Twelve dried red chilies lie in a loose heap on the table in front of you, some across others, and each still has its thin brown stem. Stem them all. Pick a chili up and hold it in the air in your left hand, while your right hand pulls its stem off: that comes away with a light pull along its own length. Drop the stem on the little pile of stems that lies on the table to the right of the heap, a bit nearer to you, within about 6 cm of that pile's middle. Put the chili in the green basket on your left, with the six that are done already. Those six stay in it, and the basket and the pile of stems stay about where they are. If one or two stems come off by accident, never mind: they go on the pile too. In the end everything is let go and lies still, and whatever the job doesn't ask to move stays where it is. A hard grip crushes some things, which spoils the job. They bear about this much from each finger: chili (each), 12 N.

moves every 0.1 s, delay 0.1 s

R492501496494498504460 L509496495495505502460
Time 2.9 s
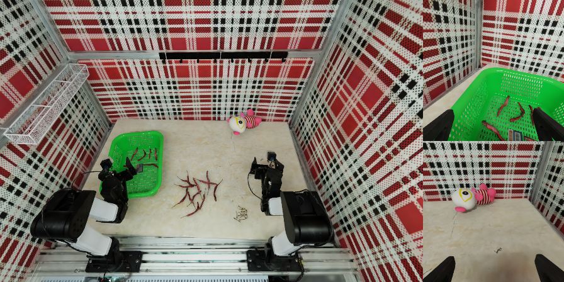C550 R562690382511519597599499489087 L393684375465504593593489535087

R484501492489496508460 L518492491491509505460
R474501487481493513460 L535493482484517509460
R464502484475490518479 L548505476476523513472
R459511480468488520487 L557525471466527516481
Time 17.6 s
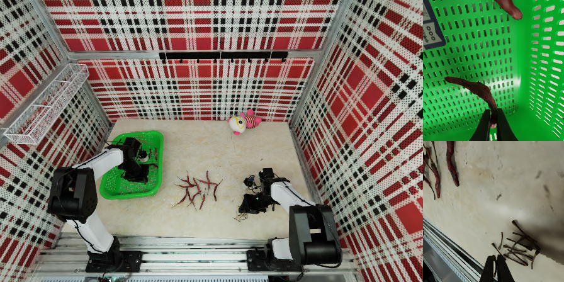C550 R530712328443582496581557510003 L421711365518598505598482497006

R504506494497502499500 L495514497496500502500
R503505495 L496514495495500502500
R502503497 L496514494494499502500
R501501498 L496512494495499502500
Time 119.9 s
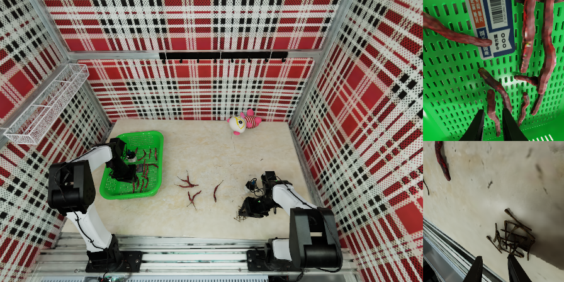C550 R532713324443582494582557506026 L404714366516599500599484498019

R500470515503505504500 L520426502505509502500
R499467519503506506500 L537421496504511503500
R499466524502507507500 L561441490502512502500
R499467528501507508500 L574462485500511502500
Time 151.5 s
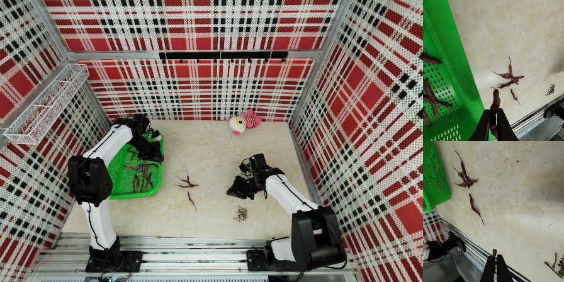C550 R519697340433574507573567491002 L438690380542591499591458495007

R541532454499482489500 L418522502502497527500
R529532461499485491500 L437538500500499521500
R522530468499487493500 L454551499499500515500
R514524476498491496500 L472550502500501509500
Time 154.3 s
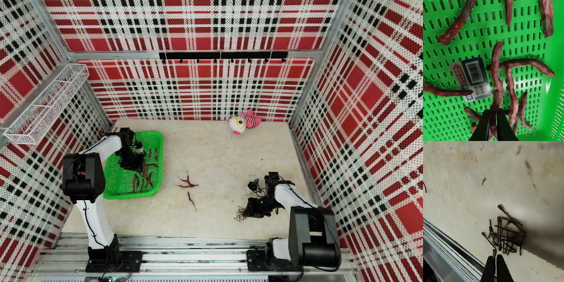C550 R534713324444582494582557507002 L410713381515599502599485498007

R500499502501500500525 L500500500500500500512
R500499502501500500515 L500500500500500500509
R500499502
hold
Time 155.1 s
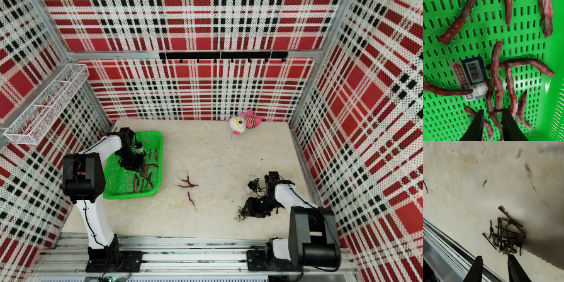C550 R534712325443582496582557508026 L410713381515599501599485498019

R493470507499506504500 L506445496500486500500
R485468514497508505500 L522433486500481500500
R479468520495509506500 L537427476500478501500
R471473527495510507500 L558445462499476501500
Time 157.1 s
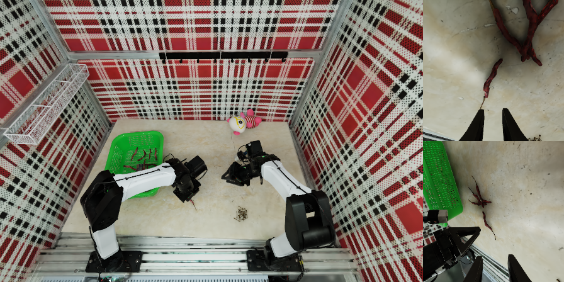C550 R513690355431571512570570487026 L477708344510599507569488572019

R498500502 L498505498
L498504497
L498504496
L498504496
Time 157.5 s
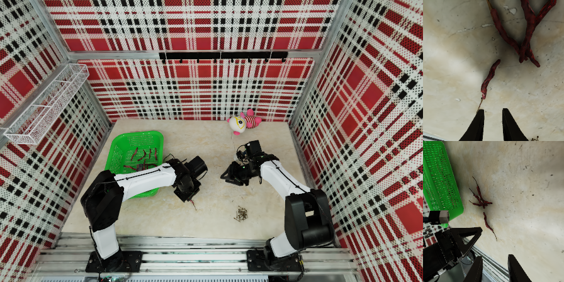C550 R512690356431571512570570487026 L478709344510599508568487572019

L498502497
hold
hold
hold
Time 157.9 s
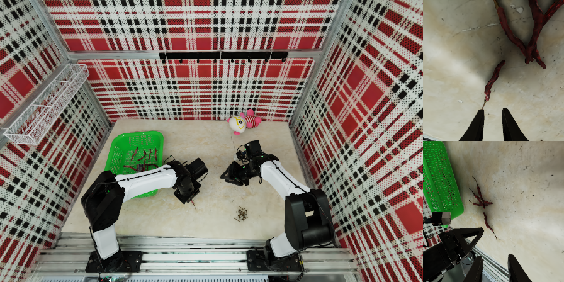C550 R512690356431571512570571487026 L477710343509599508568488573019

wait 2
L499504499499502502500
L499509498498504504500
L498516497497504506500
L497523497495503507500
L498523498495502507500
L499520500495502505500
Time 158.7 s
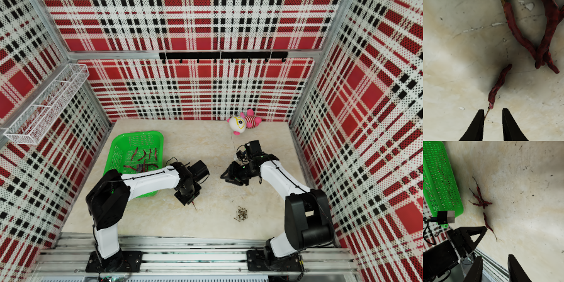C550 R512690356431571513570570487026 L476715342504600505569493572019

L500513501497502504500
L502508502498502502500
L502504502
L503501503
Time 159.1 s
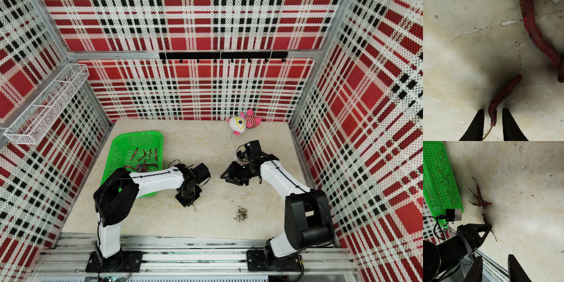C550 R512690356431571513570570487026 L475720342500600502570499572019

L503500503
L503500503
L502500503
L502500503
L502501502
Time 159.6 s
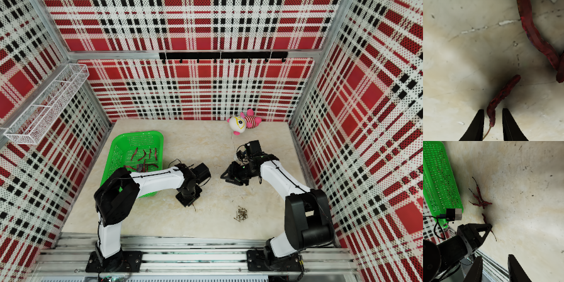C550 R512690356431571513570570487026 L476719342500600502570498571019

hold
L498501499
L498500499
hold
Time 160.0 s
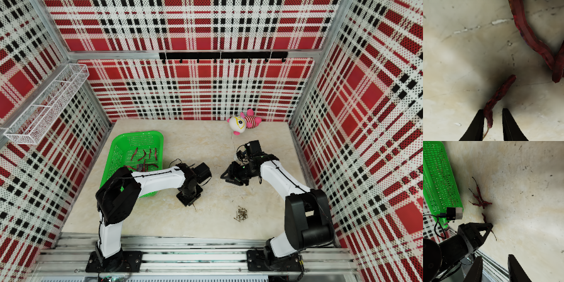C550 R512690356431571513570570487026 L476720343500600502571499570019

hold
hold
hold
L501499500500500500488
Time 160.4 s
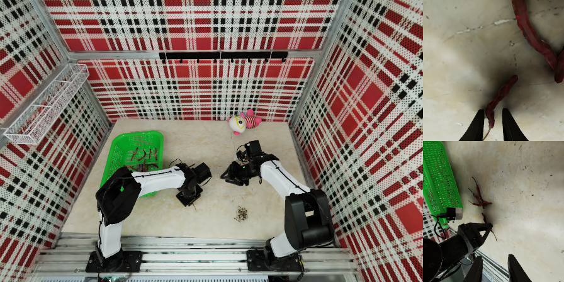C550 R512690356431571512570570487026 L476720342499600501571499570019

L501500500500500500488
L501500500500499500494
hold
hold
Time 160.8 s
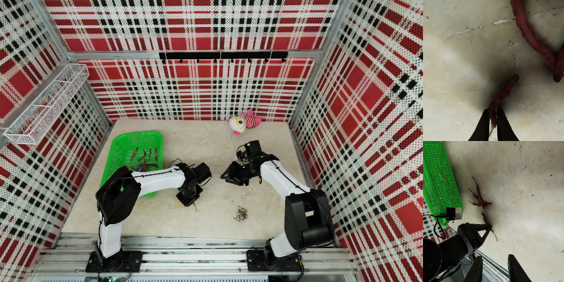C550 R512690356431571512570570487026 L476720342499600501571499570007

hold
hold
hold
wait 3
L500491500
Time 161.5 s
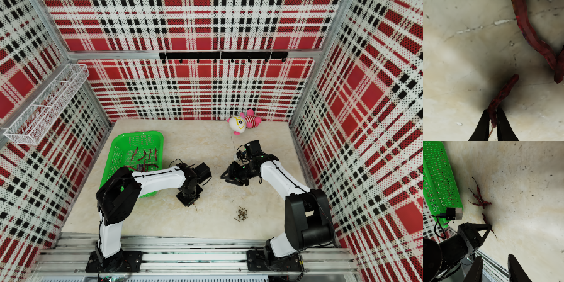C550 R512690356431571512570570487026 L476720342499600501571499571007

L500483500
L500468502501504496500
L499457503502508493500
R492499500502500502500 L500448509504517484500
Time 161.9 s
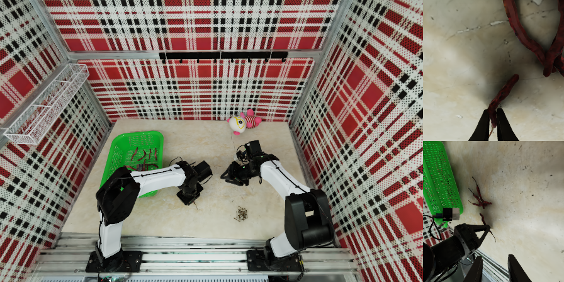C550 R512690356431571512570570487026 L477716343500600501571500570007

R483498500503500504500 L502442518506525475500
R469496501505500507500 L503448529507531470500
R460495500505501510500 L506458534508535468500
R454493502506503512500 L510469537509538467500
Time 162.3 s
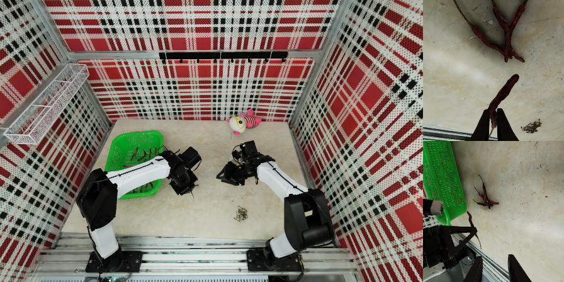C550 R506690355429569512568573491026 L475702349520598503580482557007

R452489505507504513500 L515472540510540465500
R457488508508505513500 L518472542512540464500
R463487510508506512500 L519477541512539465500
R473491511506506510500 L517482529511533471500
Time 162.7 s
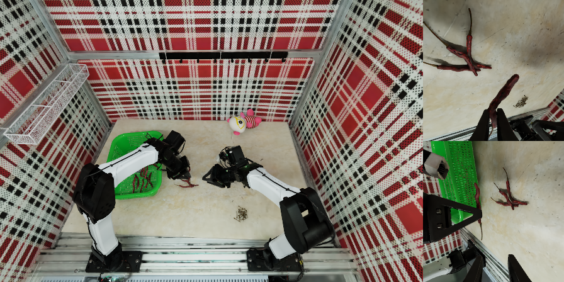C550 R491688354422560515561580496026 L475696363548588497584455530007

R479494510504505508500 L515483520509528475500
R488498509502505506500 L512484507507520482500
R495503506501504503500 L510486502505514487500
R499505504500503502500 L506489498504508491500
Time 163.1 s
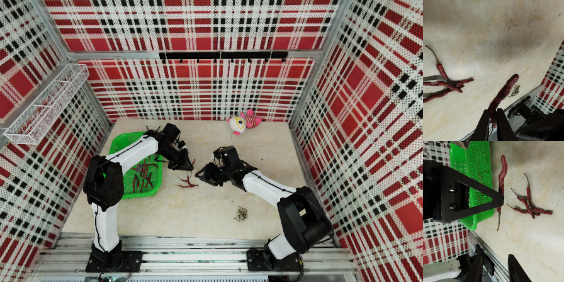C550 R484685356418553520554584499026 L478693370563577489578438508007

R500506502 L505491499503505493500
R500507501 L504493501503504494500
R501508500 L504493501503503495500
R501507500 L503494502502502496500
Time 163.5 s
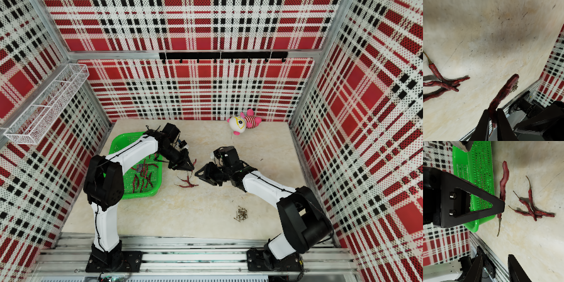C550 R484685356417552521553585499026 L478692370565575487576435505007

R500504501 L502496502502501497500
L501497503
L501498503
L500498502
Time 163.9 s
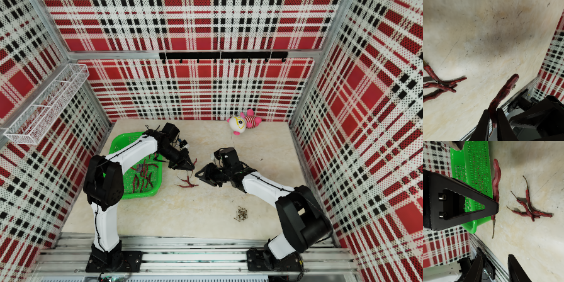C550 R484686356417552522553585498026 L479691370567573487574433503007

hold
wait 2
R495503504494503500500
R489505509488505501500
R484506511489504500500
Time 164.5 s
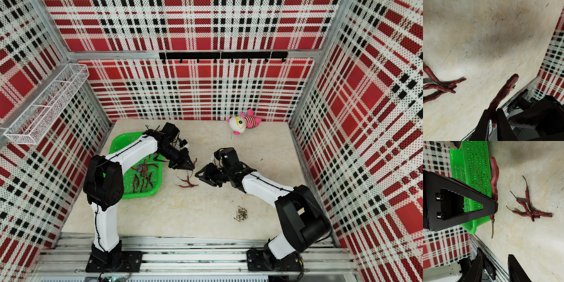C550 R484688356418553521553584495026 L479691370567573487574433503007

R481501514493502501500
R484497511497500501500
R487496508
R489496506500499500500
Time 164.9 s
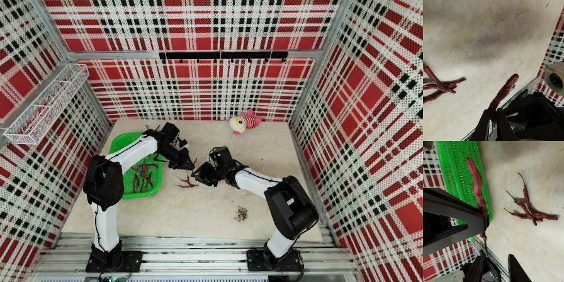C550 R479692359419556517554583486026 L479691370567573487574433503007

R490495506
R490494507501498501500
R492495506
R493495505
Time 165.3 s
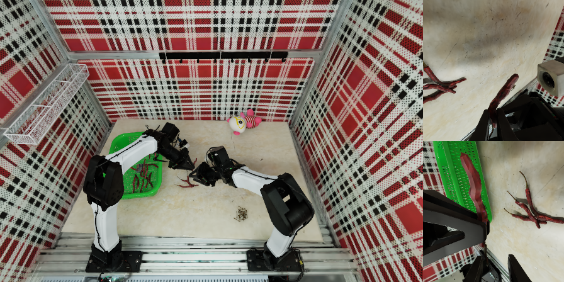C550 R477693360419556516555583486026 L479691370567573487574433503007

R495493504
R495491504
R496490504
R496490505
R496490505
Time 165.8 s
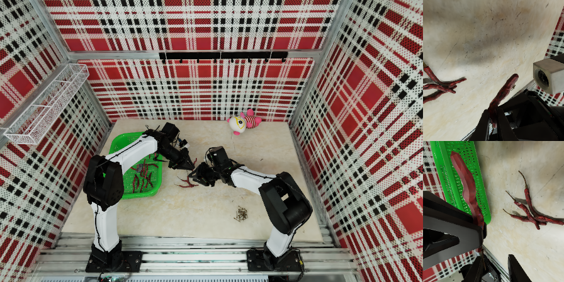C550 R476694360419557515555582486026 L479691370567573487574433503007

R496492504
R498496501
hold
hold
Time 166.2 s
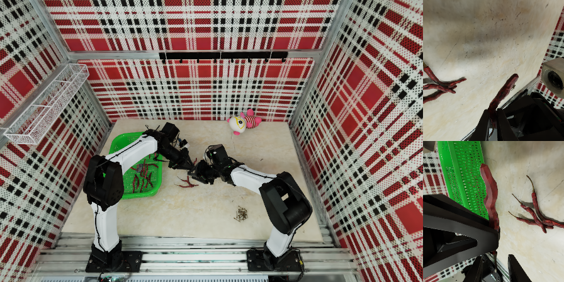C550 R475692361418555516554583487026 L479691370567573488574433503007

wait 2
R500500499499500499479
R500500499499500499479
R500500500500500500490
hold
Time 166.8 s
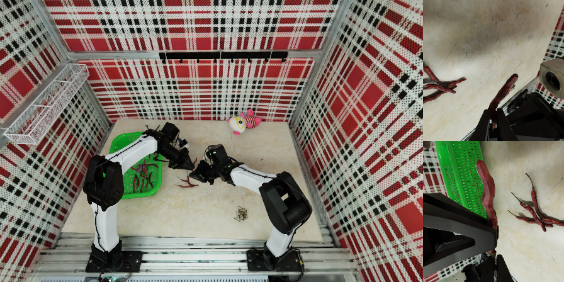C550 R475692361418556515554583486002 L479691370567573488574433503007

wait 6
R500500499
R500501497
R500501495
R500501492
R500501489
